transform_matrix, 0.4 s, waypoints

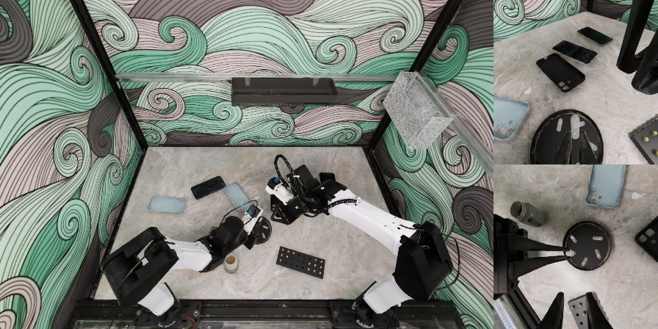R 267 -39 157, 12 53 -84, 67 -67 -32, 22. L 270 21 101, 65 -63 -43, -69 -72 0, 9. Camera -135 62 908, 64 0 -77, 0 -100 0
right matrix: 0.736 0.665 0.125 0.267 0.519 -0.673 0.527 -0.039 0.435 -0.324 -0.840 0.157; gripper: 0.022
left matrix: 0.312 -0.694 0.649 0.270 -0.299 -0.720 -0.626 0.021 0.902 0.001 -0.432 0.101; gripper: 0.009

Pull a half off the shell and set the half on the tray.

right matrix: 0.627 0.779 0.027 0.272 0.598 -0.503 0.625 -0.020 0.500 -0.375 -0.781 0.164
left matrix: 0.151 -0.750 0.644 0.259 -0.183 -0.662 -0.727 0.005 0.971 -0.008 -0.237 0.122; gripper: 0.007
